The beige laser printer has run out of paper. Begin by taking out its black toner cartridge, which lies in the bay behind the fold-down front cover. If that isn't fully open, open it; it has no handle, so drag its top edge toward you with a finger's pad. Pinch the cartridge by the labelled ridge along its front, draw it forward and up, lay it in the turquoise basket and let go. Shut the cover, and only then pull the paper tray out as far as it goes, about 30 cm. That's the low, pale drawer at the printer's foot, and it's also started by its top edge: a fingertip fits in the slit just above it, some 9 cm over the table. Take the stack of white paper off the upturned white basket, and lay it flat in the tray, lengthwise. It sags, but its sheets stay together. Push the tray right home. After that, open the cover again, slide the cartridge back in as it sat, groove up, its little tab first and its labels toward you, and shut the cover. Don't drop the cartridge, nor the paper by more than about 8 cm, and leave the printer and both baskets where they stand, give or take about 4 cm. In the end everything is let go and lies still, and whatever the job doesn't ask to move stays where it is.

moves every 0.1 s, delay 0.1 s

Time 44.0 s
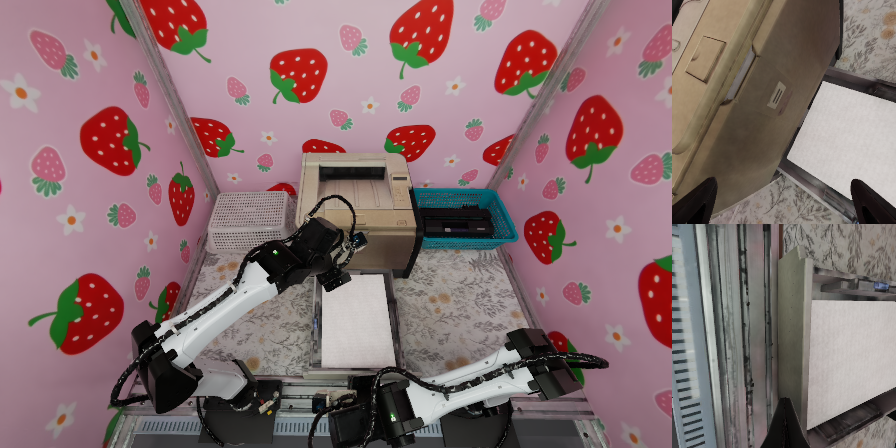C550 R509697284474587542501457590000 L502657354538573557538544419094

L508488536518518534500
L506495529512512526500
L500502516506507517500
L497506508503503512500
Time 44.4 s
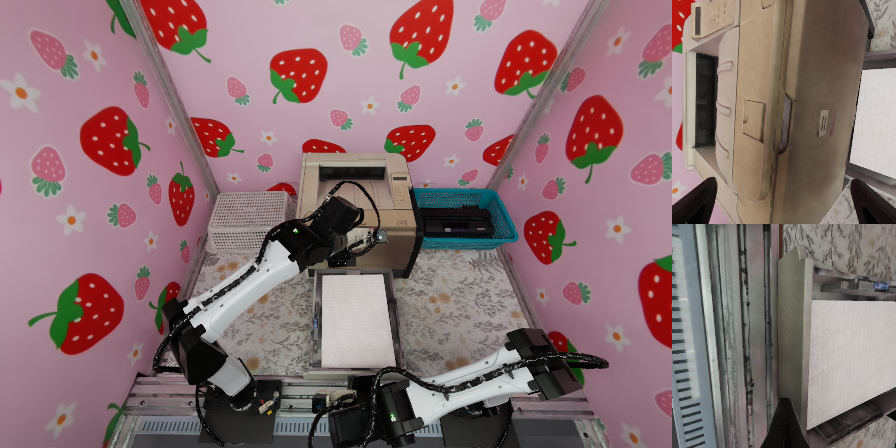C550 R509697284474587542501457590000 L508650365532569566506568426094

L495509504500500508500
L495509503499498506500
L496509503499498504500
L496509503499498504500
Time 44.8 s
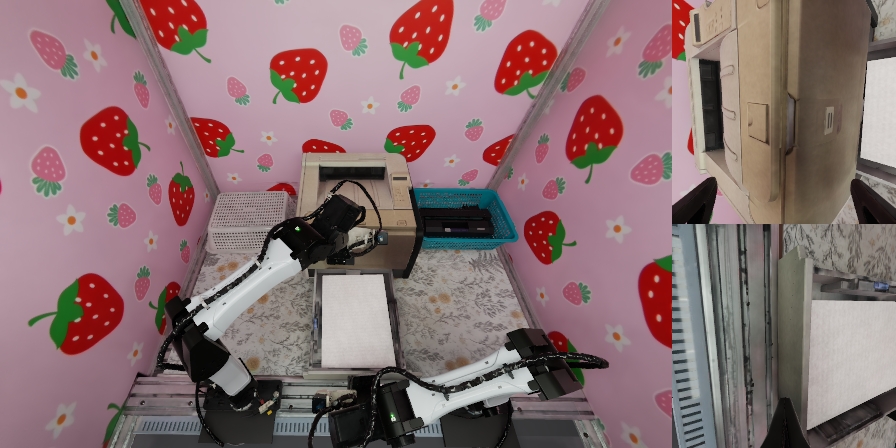C550 R509697284474587542501457590000 L508650366530569566500570428094

L497508503499498503500
L498507502498498502500
L499504501
hold
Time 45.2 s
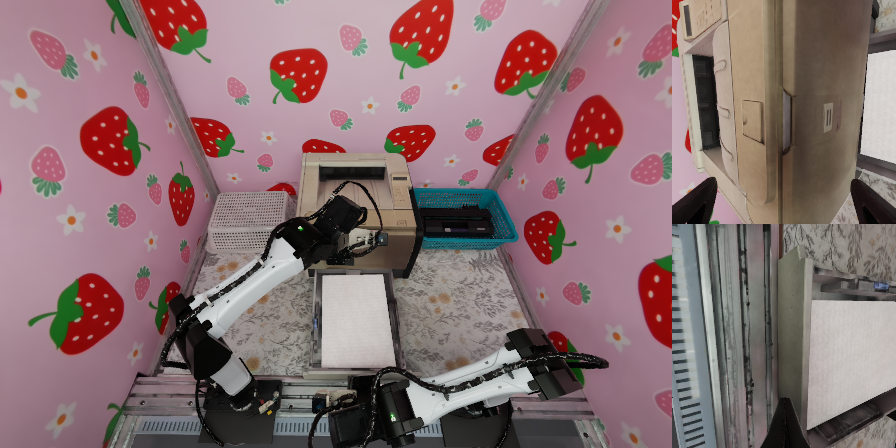C550 R509697284474587542501457590000 L507652367527570566498569428094

L500498500
L500497500
L500497500
L500497500
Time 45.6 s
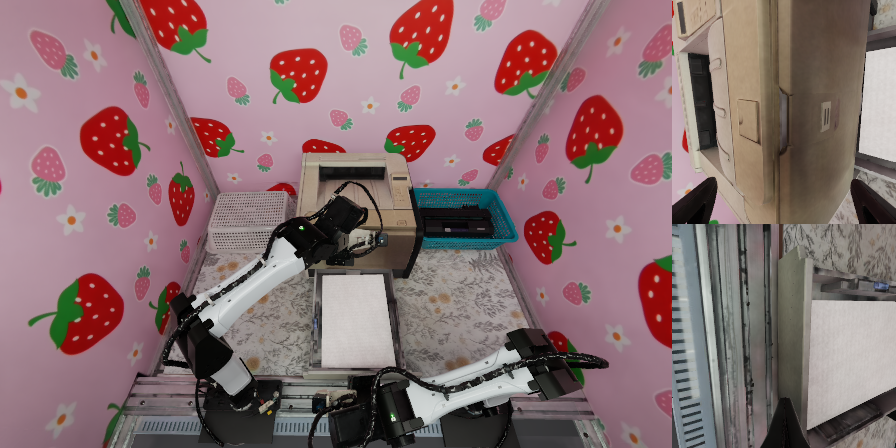C550 R509697284474587542501457590000 L507652367526571566498568427094

L501498499
hold
hold
hold
